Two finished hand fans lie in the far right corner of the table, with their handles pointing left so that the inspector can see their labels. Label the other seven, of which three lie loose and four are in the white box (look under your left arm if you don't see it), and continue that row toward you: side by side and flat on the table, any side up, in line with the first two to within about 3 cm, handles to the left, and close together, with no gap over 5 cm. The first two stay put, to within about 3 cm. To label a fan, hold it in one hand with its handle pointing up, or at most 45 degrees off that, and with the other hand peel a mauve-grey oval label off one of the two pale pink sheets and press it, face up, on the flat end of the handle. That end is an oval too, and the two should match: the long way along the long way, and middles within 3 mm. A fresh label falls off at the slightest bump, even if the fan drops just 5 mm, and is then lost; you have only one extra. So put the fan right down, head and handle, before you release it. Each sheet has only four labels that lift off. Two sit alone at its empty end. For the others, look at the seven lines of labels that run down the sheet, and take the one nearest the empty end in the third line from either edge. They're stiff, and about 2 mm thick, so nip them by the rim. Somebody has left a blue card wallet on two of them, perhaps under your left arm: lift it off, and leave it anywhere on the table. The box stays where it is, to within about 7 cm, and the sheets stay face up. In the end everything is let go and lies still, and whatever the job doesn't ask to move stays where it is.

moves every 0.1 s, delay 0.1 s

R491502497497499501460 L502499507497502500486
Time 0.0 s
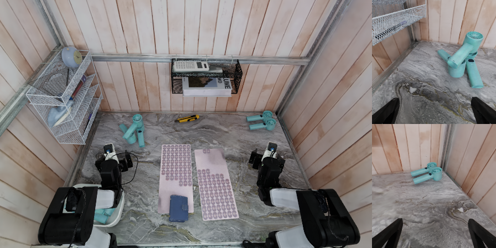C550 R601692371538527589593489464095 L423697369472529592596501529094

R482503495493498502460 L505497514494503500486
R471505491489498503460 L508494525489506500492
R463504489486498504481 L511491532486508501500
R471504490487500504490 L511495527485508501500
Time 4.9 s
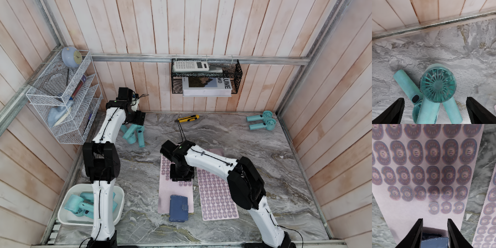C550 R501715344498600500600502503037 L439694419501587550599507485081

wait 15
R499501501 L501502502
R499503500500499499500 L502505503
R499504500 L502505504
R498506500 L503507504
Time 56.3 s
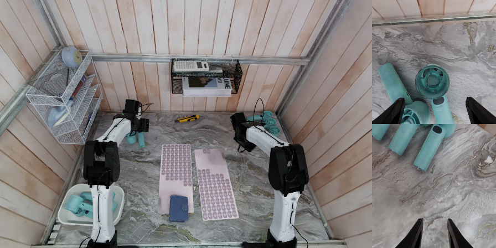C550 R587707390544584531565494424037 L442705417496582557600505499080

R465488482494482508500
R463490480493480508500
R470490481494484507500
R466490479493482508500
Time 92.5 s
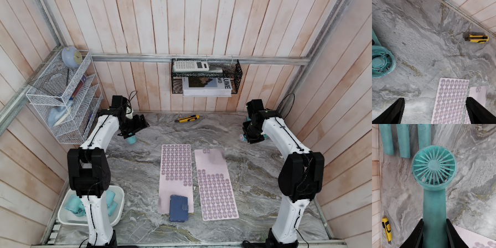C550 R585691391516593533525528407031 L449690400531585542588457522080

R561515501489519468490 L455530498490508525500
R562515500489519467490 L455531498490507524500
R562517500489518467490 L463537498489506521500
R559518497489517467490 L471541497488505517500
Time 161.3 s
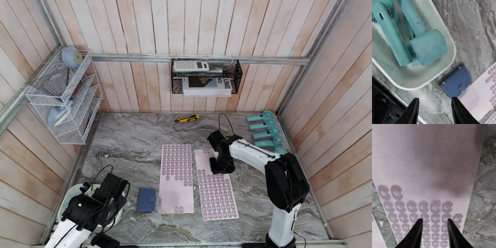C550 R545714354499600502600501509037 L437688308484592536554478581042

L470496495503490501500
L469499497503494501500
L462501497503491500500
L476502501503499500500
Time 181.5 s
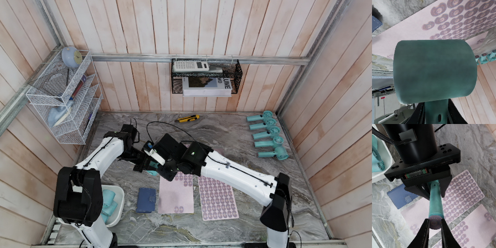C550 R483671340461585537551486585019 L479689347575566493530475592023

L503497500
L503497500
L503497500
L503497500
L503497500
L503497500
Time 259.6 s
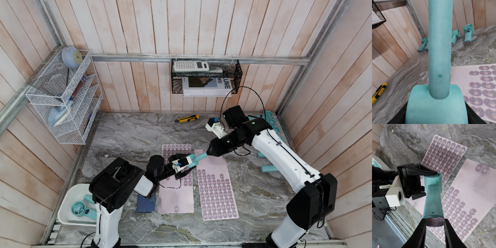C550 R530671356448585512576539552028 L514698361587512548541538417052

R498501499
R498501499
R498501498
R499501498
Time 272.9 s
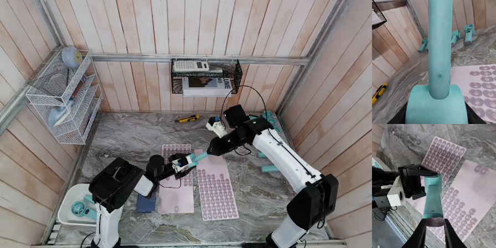C550 R530670356448584513576539552028 L514697361587512549541537417053

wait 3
R498502500
R497505499499499500500
R497505499
R498505500
R499505501
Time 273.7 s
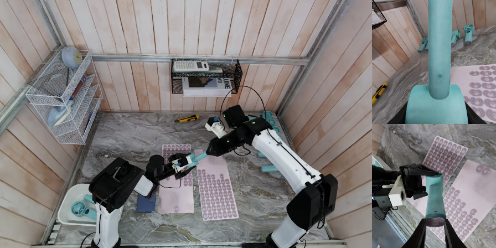C550 R529670356448584513575539553028 L514697361587512549541537417053

R499505501
R499505500
R499505500
R499505500
R499505500
R500504499
R500503499
R500502499
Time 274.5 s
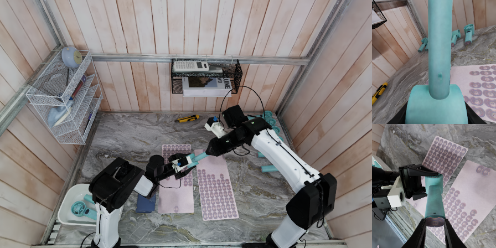C550 R529671356448584512575539553028 L514697361586512549541537417053

R500502499
R500502498
R500501499
R500501499
L500498501
L500498501
L500498501
L500498501
L500498501
L500498501
L500498501
L500498501
L500498501
L500497501
R500500499499500500525 L501497501
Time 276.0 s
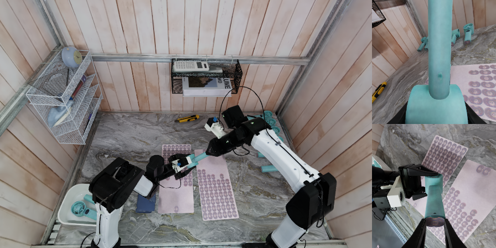C550 R529671356448585512575539553028 L514698361587513548541537417053

R500500499499500500525 L501497501
R500498500500500500514 L501498501
R500495502
R502490503504500501500
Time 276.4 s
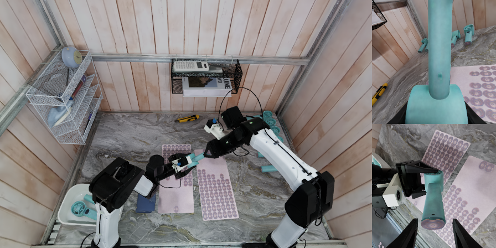C550 R529673355449585509575540552052 L514697361587512549541538417053

R504487502505501501500
R505484502506501502500
R506482501506502502500
R506482501506502502500
R505484501506501502500
R504488501505501501500
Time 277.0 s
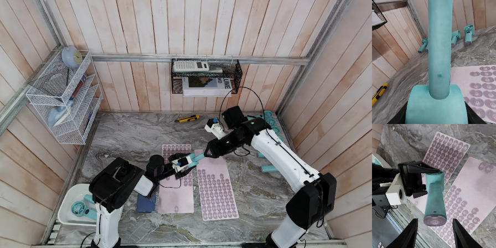C550 R529671355448585510575540553052 L514697362587512549541538417053

R504490502504501501500
R504490502504501501500
R504490502504501501500
R504491502504501501500
R503493501503501501500
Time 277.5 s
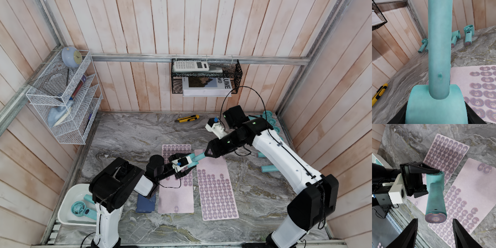C550 R530670354447584512575539553052 L514697362587512549541538417053

R501497502
R500501502
R500504502
R500504501
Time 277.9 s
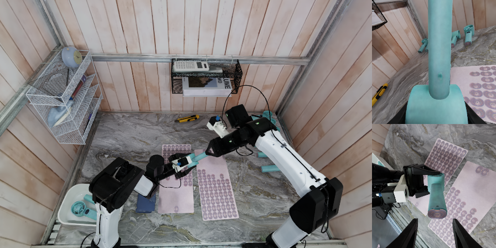C550 R530668355446583514575539554052 L514697362587512549541538417053

R500504501
R500504500
R500503500
R500503500
R500502500
R500502500
R500502500
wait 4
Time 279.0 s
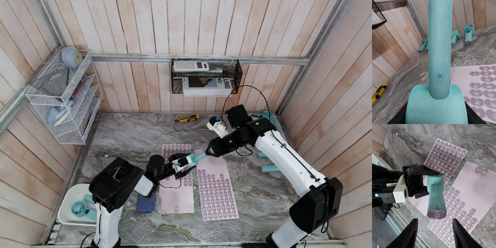C550 R530668355447583514575539554052 L514697362587512548541538417053

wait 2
R503497499501501500500
R506493499
R506491498502501501500 L501499501503501500490
R507488498503501501500 L502497501506503501490
R507486497504501502500 L506495502512506502490
R508483495505501502500 L509493501517510503490
R510480494505502501506 L511491501521513505490
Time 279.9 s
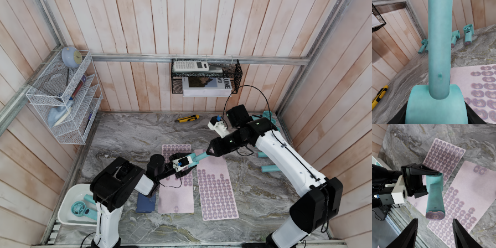C550 R531668355447584515576539553052 L516697362588511547539542418053

R510478494506503501506 L511489501524515505490
R511479492505504499500 L511488501525516506490
R511480491504505498500 L511491500525516506490
R511483490503506497500 L511495498524517507490
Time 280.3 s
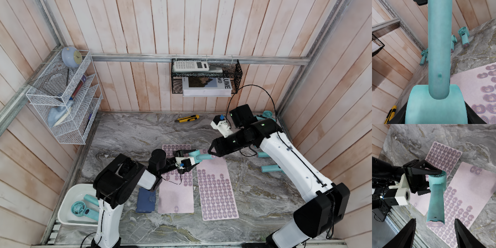C550 R533665354448583519577537552057 L519692365593505538527561425053

R510485491503507497500 L510499498523517508490
R508490492503507496500 L510501498523516508490
R504494492503507496500 L509501498523516508490
R500501493503507495500 L509502498522516508490
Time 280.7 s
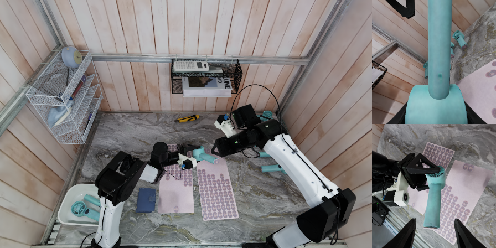C550 R536663353453585523582533547057 L523688366597502524514579440053

R498505495503507495500 L509503498521516509490
R497506500504508496500 L507504498518514508490
R496505502505508497500 L506507498516513508490
R496504504506507498500 L503511497511511507490
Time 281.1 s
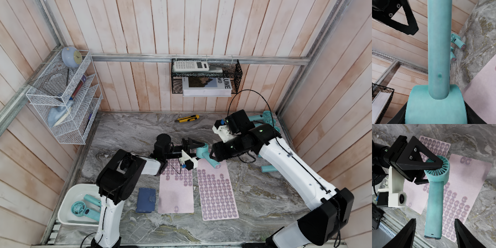C550 R535669351460589524587528541057 L527685367599503512502592461053

R495503504506507498500 L502513497507509506490
R495502505506506499500 L499514496503506505490
R494501505506506499500 L498513496500504504490
R496498505505504500500 L498511497498503503490
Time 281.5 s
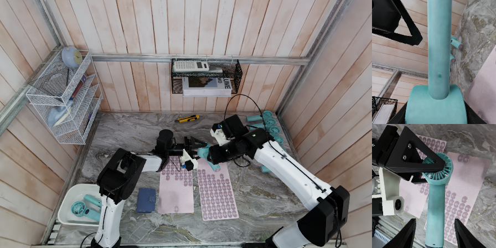C550 R533674351466590527590523536057 L528685367600506505496596471053

R496497504505504500500 L498509498497502502490
R497498504505503500500 L498508498497502502490
R497499503504503500500 L497508498497502501490
R496500503504502499500 L498507498497502501490
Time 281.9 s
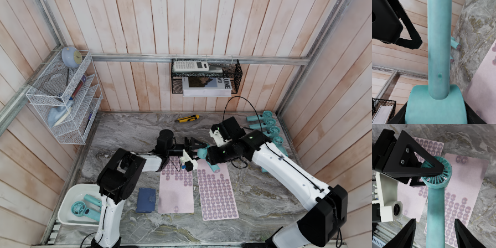C550 R533675351467590529591522534057 L528686367600507504495596471053

R496500503504503499500 L498505499
R495501503503502499500 L500502499
R496503503503502499500
R497501503503502500500
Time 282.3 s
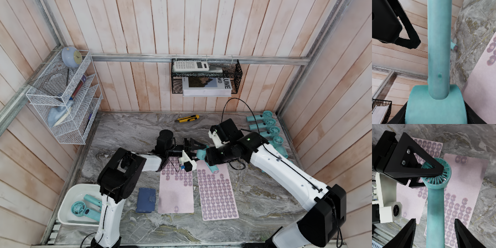C550 R532676351469590531592520533057 L527688367600508503493595469053

R498500503
R498498502
R498496503
R498496502
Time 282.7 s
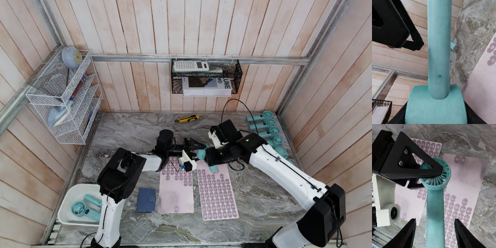C550 R532677352470590532593520532057 L527688367600508503493595469053

R498497502
R499497501
R499497501
R500498500
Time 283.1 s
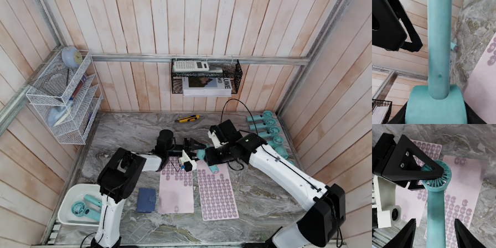C550 R531677352470589533593520532057 L527688367600508503493595469053

R500498500
hold
hold
hold
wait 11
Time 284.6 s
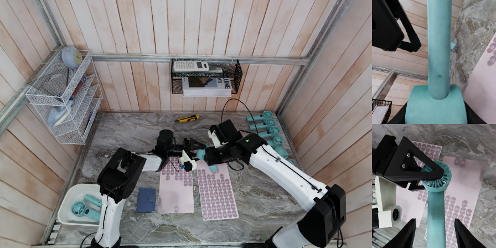C550 R531676352470589534593519532057 L527688367600508503493595468053

hold
R498509502498500499500
R496517505498499498500
R496518505497499498500
R495523506497499497500
R494525506496499497500
R494524506496499497500
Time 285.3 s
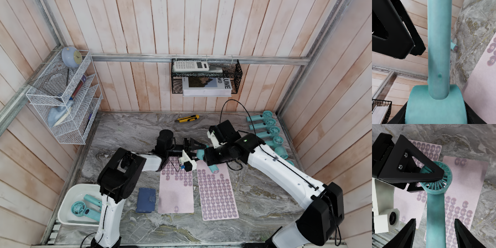C550 R531679353470590533593519532057 L527688367600508503493595468053

R495521506497499497500
R495519505497499497500
R495518505497499498500
R496517504497499498500
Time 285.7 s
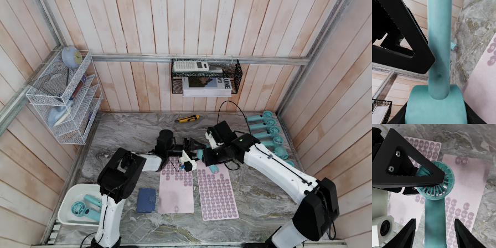C550 R530682354472591531593518531057 L527688367600508503493595469053

R496518504497499497500
R496518504497499497500
R496517503497499497500
R497514503498499498500
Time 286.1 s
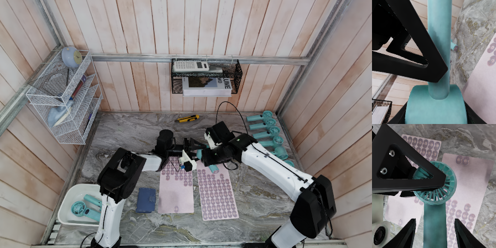C550 R529685355472591530593518531057 L527688367600508503493595469053

R497511502
R498510502
R498510502
R499511501498499498460
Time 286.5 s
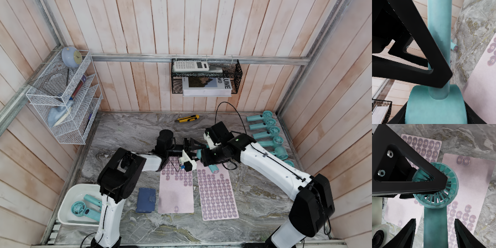C550 R529685355472591530593518531057 L527688367600508503493595469053

R499510501498499498460
R499507500499499498461
R499505500499499499470
R500505499499499499470
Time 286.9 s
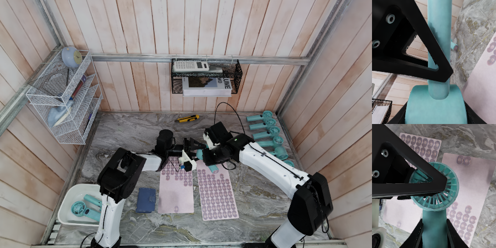C550 R528686356473592530593517531031 L527688367600508503493595469053

R500505499498499499470
R501504498
R501504498
R501503497
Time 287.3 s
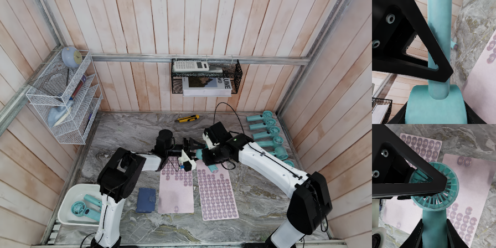C550 R528687356473591530593517532031 L527688367600508503493595469053

R502503497 L500498499
R502503497 L500498499
R502503497 L500498499
R502503497
R501503497
R502503497 L500498500500500500528
R502503497 L500498499500500500528
R502502497 L500498499500500500525
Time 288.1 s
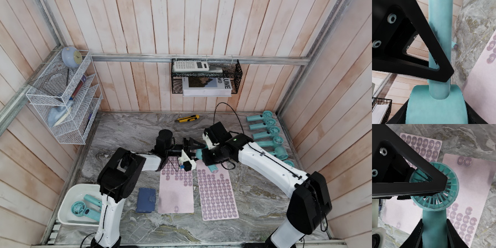C550 R528688356474592528593517532031 L527688368600508504494595468067

R500493500
R500492500 L501498499
R500492500 L500498499
R500492500 L500498499
R500492500 L489497499502498500500
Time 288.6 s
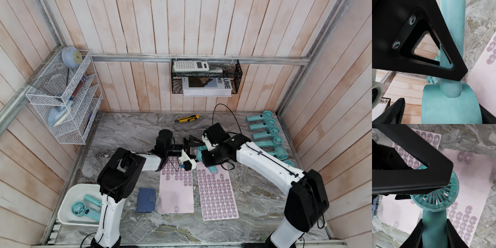C550 R528690356475593527593516532031 L527688368600508504494594466080

R501492500 L477497499501495501500
R500493501 L463496499499492501500
R500494502 L454497501498489501500
R499496503 L449499505497488501500
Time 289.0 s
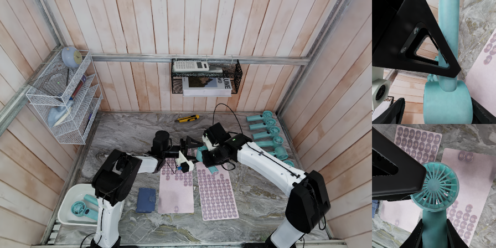C550 R528689355474593527593517532031 L520686365599509508495594467080

R506499502502505500490 L460502505495489500500
R511500502503508499490 L473505503493491499500
R522501501505514499490 L477510498487490498500
R531503501506519498490 L474513497482487497500
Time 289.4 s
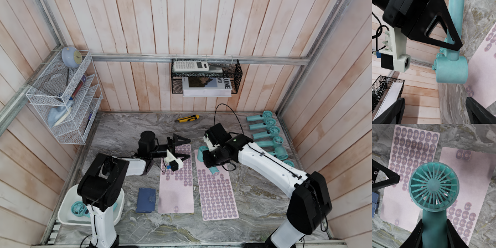C550 R530689354476593527594516529031 L510683367598507517499594467080

R537504502508524498490 L469511497479484495500
R541504505509527498490 L464506501479481493500
R543504507510529497490 L462506502478480492500
R544504508510530497490 L462506501477480491500
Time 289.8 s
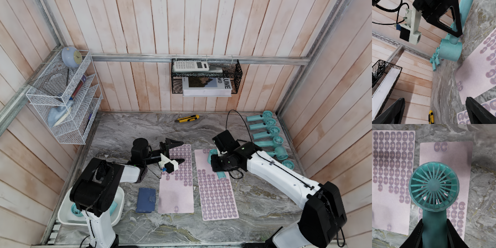C550 R541690350485593534599512511031 L502684364596506529509588453080

R544504508510530497490 L462506502477480491500
R546505507510530497490 L462506501476480491500
R547506506511530496490 L462507501476479491500
R547505505511530496490 L462509500476479491500
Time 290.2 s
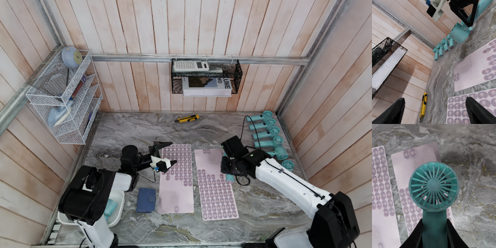C550 R554692349499591541598508485031 L492682362590505544525576441080

R547505505511530496490 L461511500475479491500
R547504505511531495490 L461514501474479491500
R548504504510531495490 L460516500473480491500
R549505503510531495490 L460519499472480491500
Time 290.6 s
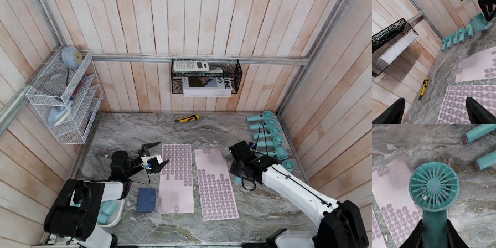C550 R567694348514588545591506459031 L481679361581505559543564436080

R550505501510530494490 L460522498471480491500
R550505500510530494490 L461524497470480491500
R550505500510530493490 L461526496470480491500
R550504500510530493490 L461528495469480490500
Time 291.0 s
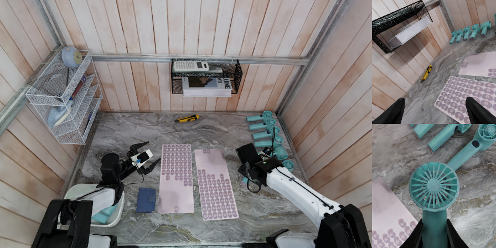C550 R582697347531585543574506433031 L469676361569510572561546436080

R551504499510530492490 L461530494468480490500
R551505497510530492490 L461531493468480490500
R551506496509529492490 L461531493468480490500
R551507496508529492490 L461529493469480490500
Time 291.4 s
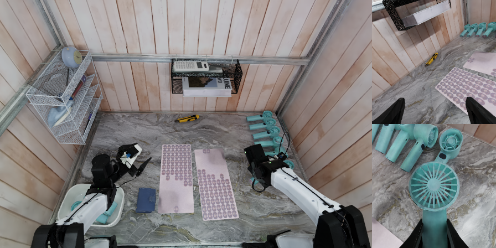C550 R594698346544581538555509417031 L460677359557519580574529440080

R550507496507529491490 L461525494470480489500
R550509495506529491490 L461521494471480489500
R550511493506529491490 L462519494472480489500
R549510493505528491490 L465520493473481490500
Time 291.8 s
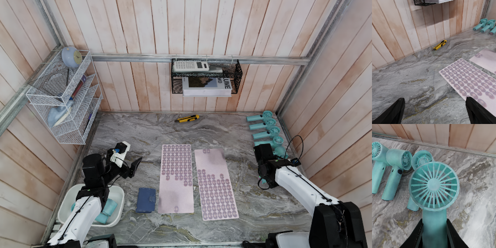C550 R607700345556578529531513406031 L449678358544531584586510451080

R537508494504521491490 L474520493478486492500
R528512496500516491490 L480520493481489493500
R522515499499512492490 L483519493484491494500
R521517499497511493490 L484515495486491495500
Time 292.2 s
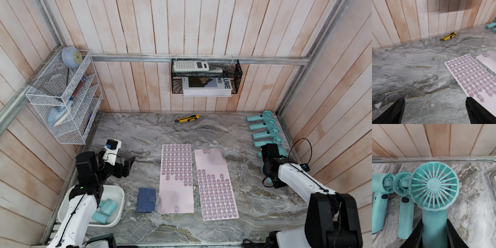C550 R616703343563575519512515402031 L442680357536542583592497462080

R520514499497509493490 L485512497488492496500
R517507500499507493490 L489510498491494497500
R513505502499505493490 L490510498492495498500
R511505503498504493490 L491510498492495498500
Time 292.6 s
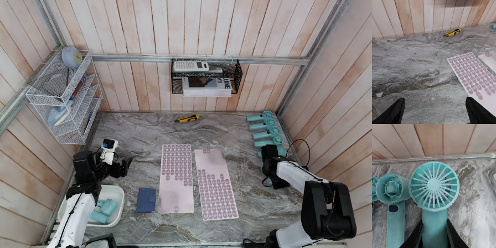C550 R619708343564576512505511401031 L439680356533547582594491467080

R510507502497503493490 L490509499493495498500
R510508501496502493490 L490508499494495498500
R510507500496502494490 L490508499494496498500
R509507500496502494490 L491508499494496498500
